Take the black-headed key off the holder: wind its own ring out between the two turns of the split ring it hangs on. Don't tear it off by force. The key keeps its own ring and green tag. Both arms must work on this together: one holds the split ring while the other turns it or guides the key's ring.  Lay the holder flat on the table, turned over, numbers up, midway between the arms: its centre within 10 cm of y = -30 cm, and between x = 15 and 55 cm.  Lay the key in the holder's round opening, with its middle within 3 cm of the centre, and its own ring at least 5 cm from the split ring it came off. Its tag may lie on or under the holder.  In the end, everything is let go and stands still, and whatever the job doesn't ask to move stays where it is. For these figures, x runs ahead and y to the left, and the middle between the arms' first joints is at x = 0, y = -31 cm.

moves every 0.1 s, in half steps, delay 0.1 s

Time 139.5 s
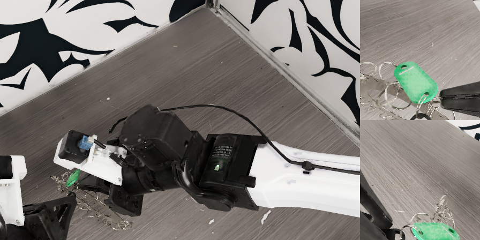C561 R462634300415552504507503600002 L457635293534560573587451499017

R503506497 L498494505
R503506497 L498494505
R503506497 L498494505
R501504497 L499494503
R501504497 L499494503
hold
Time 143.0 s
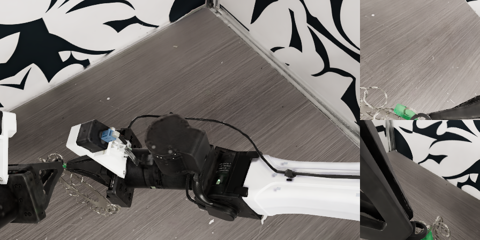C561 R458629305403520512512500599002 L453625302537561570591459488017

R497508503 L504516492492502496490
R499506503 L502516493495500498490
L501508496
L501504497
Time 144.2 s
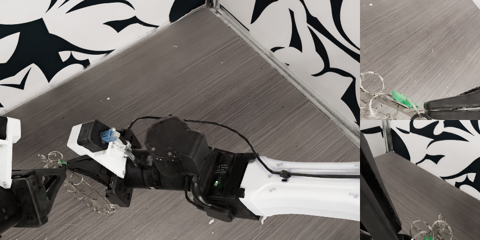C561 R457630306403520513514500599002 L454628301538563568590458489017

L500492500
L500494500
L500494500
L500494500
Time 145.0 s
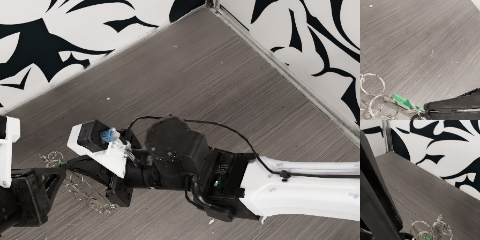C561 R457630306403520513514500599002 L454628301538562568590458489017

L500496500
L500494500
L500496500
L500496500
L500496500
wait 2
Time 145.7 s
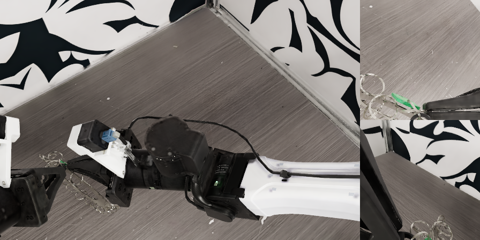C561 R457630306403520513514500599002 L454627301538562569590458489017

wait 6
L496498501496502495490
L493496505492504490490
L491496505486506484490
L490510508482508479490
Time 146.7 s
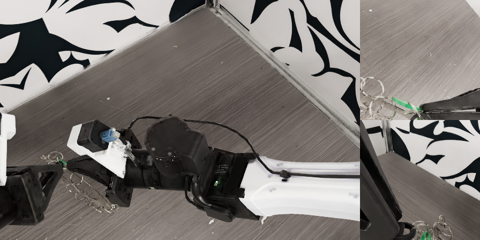C561 R457629306403519513513500599002 L452623302540562568589455489017

R500506500 L497522510483508483490
R500506500 L501522508487506488490
R500506500 L506520511490506491490
L506520515493506494490
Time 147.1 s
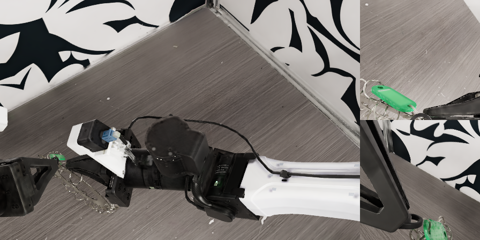C561 R457629306403519513513500599002 L452624303543563565587451490017

L504520518495504493490
L504518518496504495490
L505516519496504495490
L506516521497504497490
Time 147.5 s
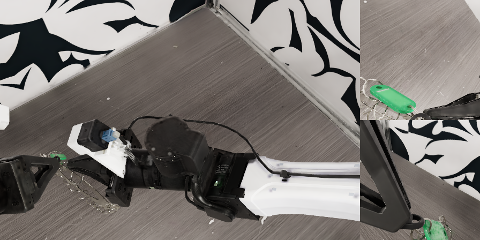C561 R457630307403520514514500599002 L452625304544564563586450491017

L506514523
L506512523
L505510524
R499498496 L503510525
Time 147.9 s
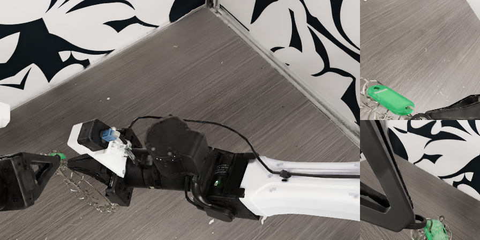C561 R458630307403520515515500599002 L452625304544564563586450491017

R499498496 L499506522
R499498496 L497500516
R499498496 L496496512505502502490
R499498496 L496492508509500507490
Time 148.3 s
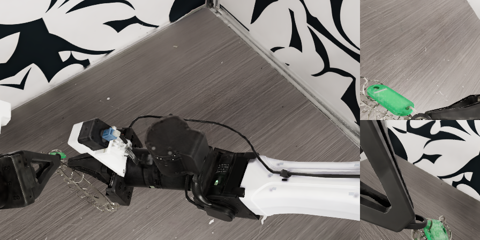C561 R458630307403520515515500599002 L452625305544565562586449492017

R499498496 L496492501512500510490
R499498496 L496490495516498515490
R499496498 L495488491518498519490
R498494501 L497486491520498520490
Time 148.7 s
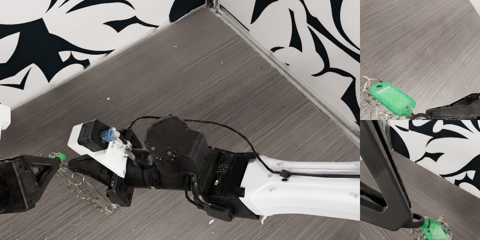C561 R458630306403521513513501599002 L451625302541565564588453492017

R499494503 L495488493520498520490
R500496506 L497492492520498520490
R500496506 L497492497517500517490
R502496510 L497494499514500516490
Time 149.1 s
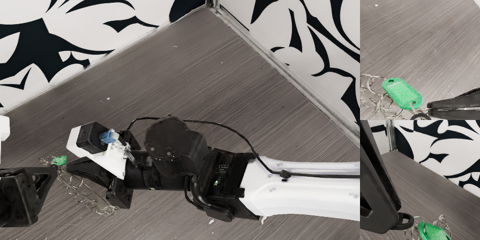C561 R457630305403521511511501599002 L451625300535564569591460491017

R502496510 L499498498514500516490
R501498508 L501500497511500513490
R500498506 L501500497510500509490
R500498506 L500498500507502506490
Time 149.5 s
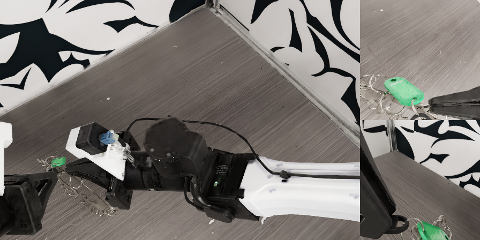C561 R457630305403521511511501599002 L451625299532562571593464490017

R501498508 L501502497504502505490
R502498506 L501502497504502505490
R502498506 L503502497
R501500504
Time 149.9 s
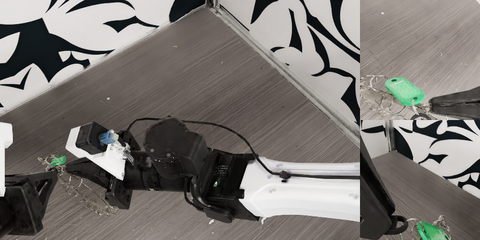C561 R457630305403520512512500599002 L451626299531562572593465489017

hold
hold
hold
hold
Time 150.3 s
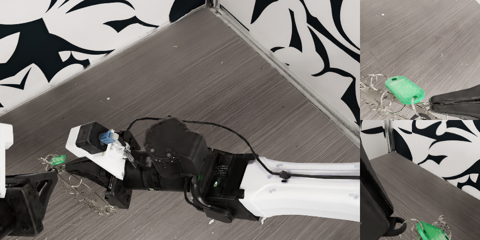C561 R457629305403520512512500599002 L451625299531561573594467488017

hold
hold
hold
L504502499499500504490
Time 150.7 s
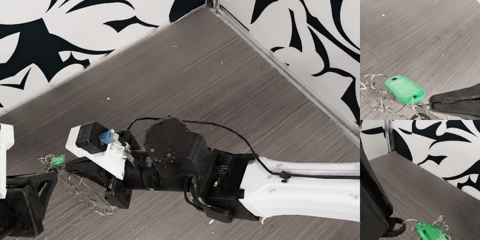C561 R457629305403520512512500599002 L451626299531561573594467488017

L508504497501500508490
L509506497500500513490
L509506497501500515490
L508506497501500515490
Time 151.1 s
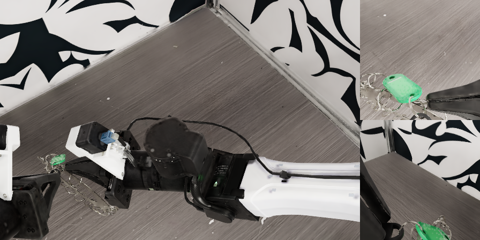C561 R457629305403520512513500599002 L453626298527562573596473488017

L509510497501500515490
L511512496501500515490
L509514497499500515490
L506512498498500511490
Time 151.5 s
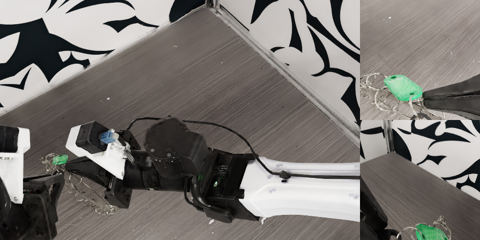C561 R457629305403520513513500599002 L454626298522563575597481487017

L504512499498500505490
L503512497
L503512497
L504512499
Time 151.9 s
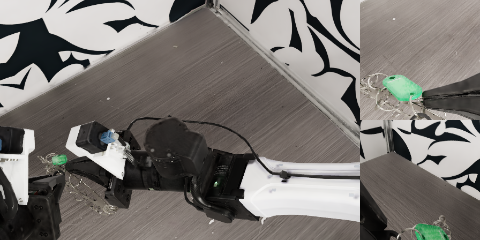C561 R457630305403520513513500599002 L454626298520563575598483487017

L504512499
L504512499
L504512499
L504510499
L504510499
L502508499
L502508499
L502508499
L502508499
L502508499
L502508499
L502508499
L502508499
L500506500
L500506500
L500506500
L500504500
hold
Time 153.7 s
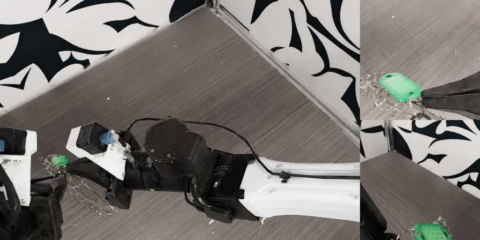C561 R457630305403520512513500599002 L454627298520564574598483487017

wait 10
L498502501
L494506500
L491508499
L489512500
L489510500
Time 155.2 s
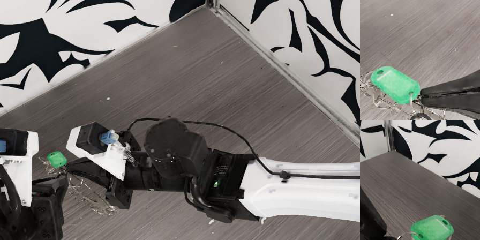C561 R457630305403521512513500599002 L455628298521564574598483487017

L487508500
L485508501
L484508502
L482508502
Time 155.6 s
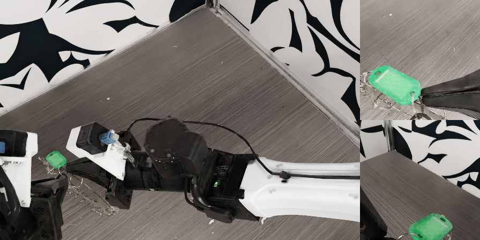C561 R457630305403521512513500599002 L454629298522564574597481487017

L480508503
L482506502
L484506504
L486504503
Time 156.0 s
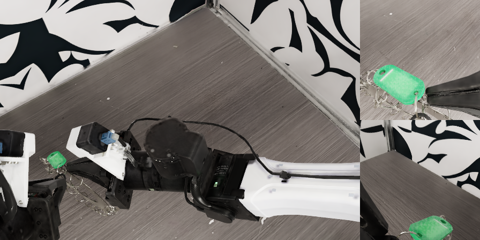C561 R457630305403521512513500599002 L454629298523564574597481486017

L486504503
L486504503
L486504503
L488504502
L490502502
L492502501
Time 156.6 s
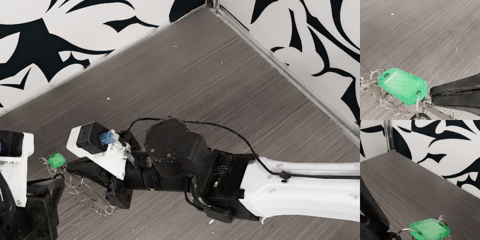C561 R457630305403521512513500599002 L453629298522564574597482486017

L494502500
L496502499
L496502499
L496502499
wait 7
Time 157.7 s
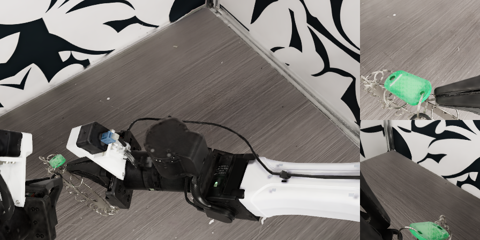C561 R457630305403521513513500599002 L452629298521563574598483487017

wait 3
L500502500
L496502501
L494502502
L492504503
L492504503
L492504501499500496490
L490502502
L491504503498500494490
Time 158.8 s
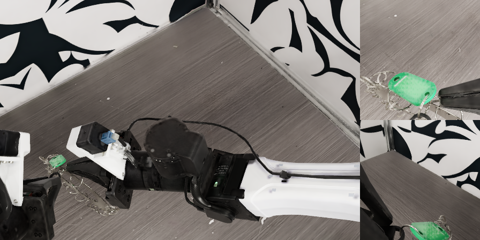C561 R457630305403521512513500599002 L451630299523563574597482486017

L492504503
L494502500
L494500500
L494500500
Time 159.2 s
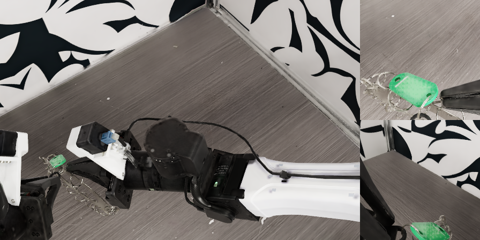C561 R457630305403521512513500599002 L451630299524562574597480485017

L494500500
L496500499
L497498499
L497500497
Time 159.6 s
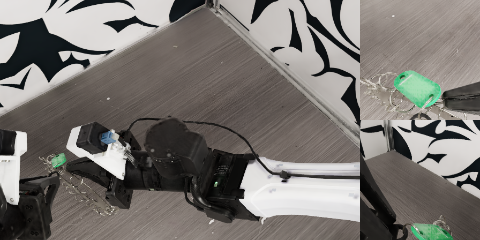C561 R457630305403521512513500599002 L451630299524563574597480485017

hold
hold
hold
hold
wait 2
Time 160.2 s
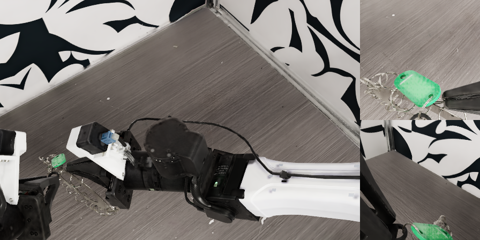C561 R457630305403521512513500599002 L450630299524563574597480486017

hold
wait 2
R498498501499500504500 L498498501498500494490
R498496501501500508500 L494496500498500488490
R496496499500500513500 L492496501498500482490
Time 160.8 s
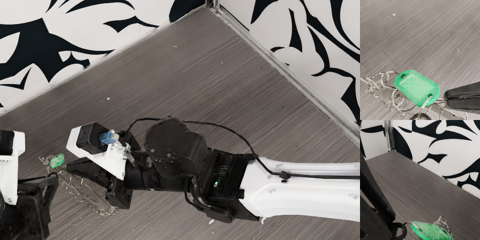C561 R457630305403519512512500599002 L450629299525563574597478486017

R496496499501500515500 L494498500497500480490
R496496499500500517500 L492500501496500478490
R494492502501500519500 L492498501498502477490
R494490502499500522500 L490496502498502477490
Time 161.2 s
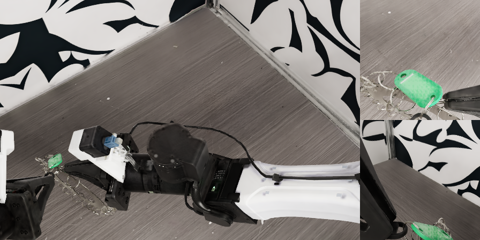C561 R456630305401513512512499599002 L449629299531562572594468487017

R494488500500500523500 L490496502498500477490
R494486502500502523500 L490494502498500477490
R494482502500502523500 L490494502498500477490
R499482503499502520500 L492494503500500483490
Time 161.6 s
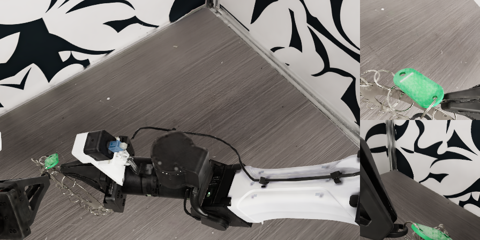C561 R454630305401503511511499599002 L447629298537560571590457489017

R501484504498502513500 L497494503502502489490
R503494503498502507500 L508490505504504494490
R502496506 L507490506505504496490
R502500506 L507490506506504498490
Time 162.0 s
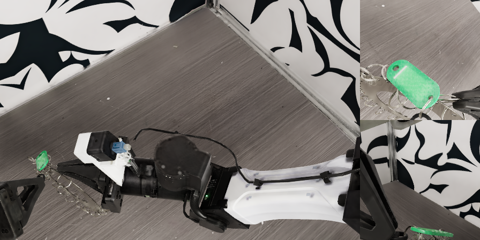C561 R454628304401498511511499599002 L445630298538559571588454491017

R502500506 L507492506506504498490
R502502506 L507492506506504498490
R501502504 L505492507506504498490
R501504504 L504494505
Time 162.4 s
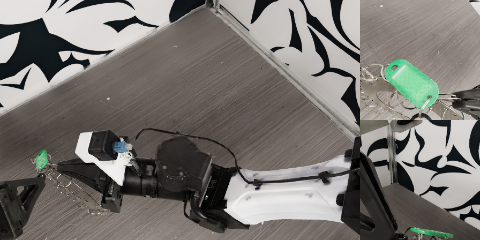C561 R454627305401496512512500599002 L446629298539558571588453490017

R501506504 L504494505
R501506502 L503496503
R501506502 L503496503
R500508500 L503498501
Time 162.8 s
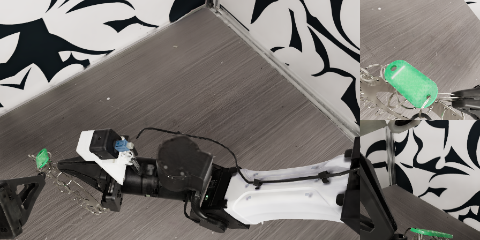C561 R455627305401496512512500599002 L446629299540558571588453489017

R499508498
R499508498
R499506498
R499506498
R499506498
R499506498
R499506498
R499506498
R495504498500500506500 L497498499498500494490
R490500495502500516500 L493498498498500488490
R487496494503500526500 L489496498498500484490
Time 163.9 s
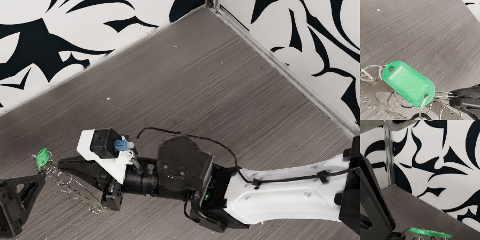C561 R454628306401495513513500599002 L446629299541557571587452488017

R486486492504498533500 L487492498497500480490
R488472491506500538500 L488486496496500478490
R490462491505500543500 L490480497498500477490
R493458492504500535500 L495478498499500473490
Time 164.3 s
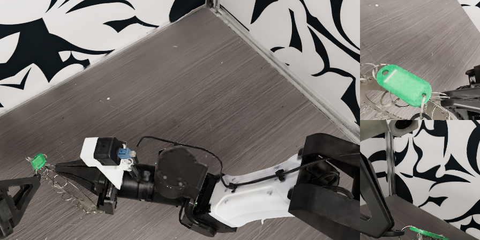C561 R452632305402483512512500599002 L443631299546555570582444490017

R495454493503500526500 L499480498499500468490
R498454494502502518500 L504482499498502465490
R497458497503502514500 L504486501499500462490
R495466498502502512500 L504492501496500461490
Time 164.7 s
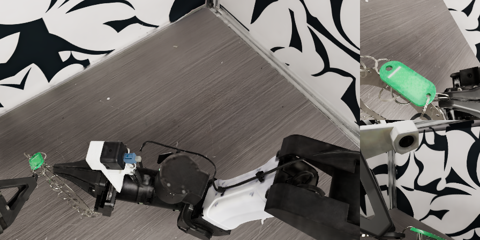C561 R452630305404476512512501599002 L443630298553548570573432492017

R494468496502500510500 L506498500496500461490
R496474495501500508500 L506502498495502470490
R498484494 L506504498497502480490
R499486496 L506504498496502489490
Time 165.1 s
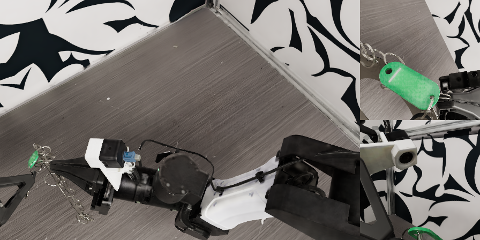C561 R451628305404473513513501599002 L443629299559540570563423492017

R499488496 L507506495497502491490
R500490494 L507508495495502493490
R501494496 L505508496495500493490
R501494496 L505510496496500495490
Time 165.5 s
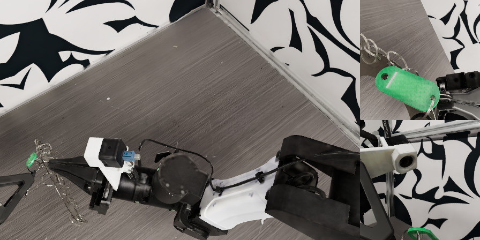C561 R451627305405472513513501599002 L443629299560539570561421492017

R501496497 L505508496
R501496497 L503504497
hold
hold
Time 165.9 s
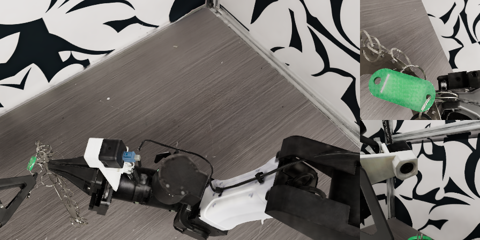C561 R451626305405472513513501599002 L443629298560539570560420493017

hold
hold
hold
hold
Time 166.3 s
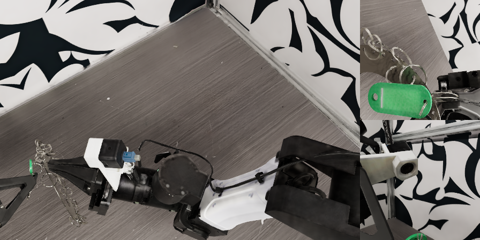C561 R451626305405472512513501599002 L443630298560539570560420493017

hold
hold
hold
hold
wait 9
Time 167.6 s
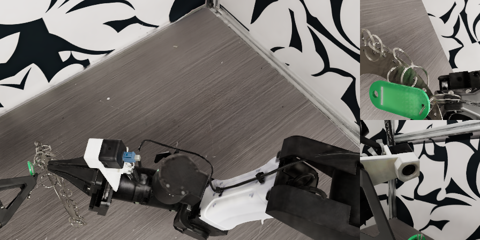C561 R451626304405472512512501599002 L443630298561539569560420493017

hold
L504500499499500492490
L506502500498500484490
L508504499496500478490
L508500499497500475490
L506498500499500473490
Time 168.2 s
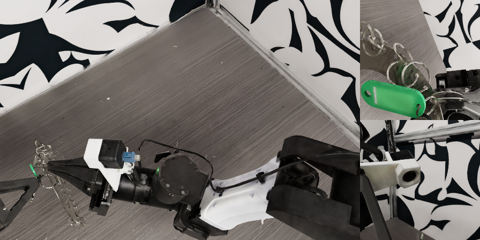C561 R451626304405472511512500599002 L445631298563536569553415495017

L506498500498500471490
L506498500498500471490
L509498501497502469490
L508498499498502477490
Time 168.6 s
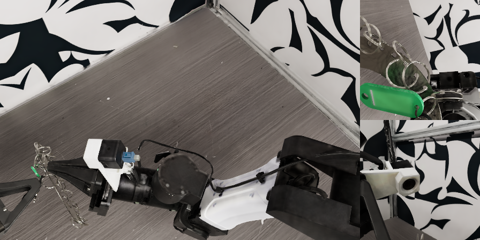C561 R451626304405472511512501599002 L445631298567528569542409496017

L506496500499502485490
L504496501499502492490
L503496501500502494490
L503496501
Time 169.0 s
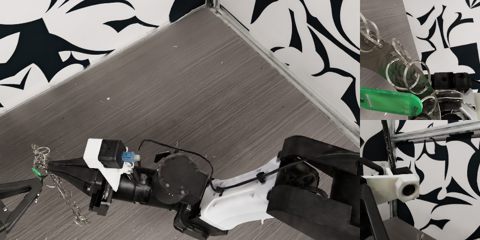C561 R451626304405472512512501599002 L446631298568525569537407498017

hold
hold
hold
R498504501
